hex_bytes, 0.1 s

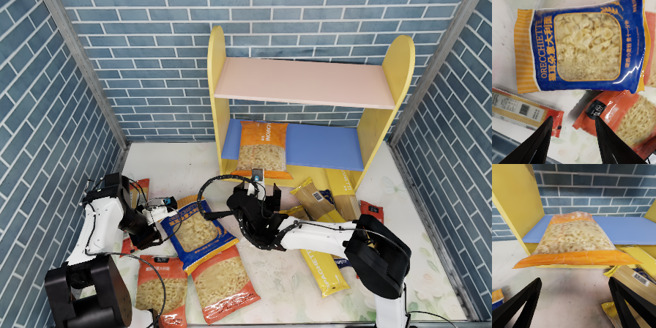R 36 717 510, 12 28 95, 99 -3 -11, 91. L -274 769 375, 25 96 15, 54 -1 -84, 59. Camera 882, 0 77 64, 100 1 0

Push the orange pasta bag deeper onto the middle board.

8177E884180F80080401580080080080080080059B
